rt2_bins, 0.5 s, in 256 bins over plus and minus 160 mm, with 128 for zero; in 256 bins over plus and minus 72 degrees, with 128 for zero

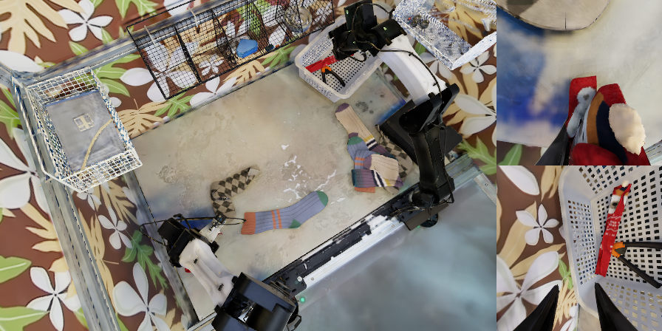R 635 -314 178, 66 -18 -73, -75 -10 -65, 50. L 249 435 22, -3 -1 -100, -91 -41 3, 26. Camera 207 288 856, 25 -14 -96, -50 -87 0

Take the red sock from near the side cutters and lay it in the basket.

0 128 128 128 128 128 128 122 132 121 151 128 128 128 210
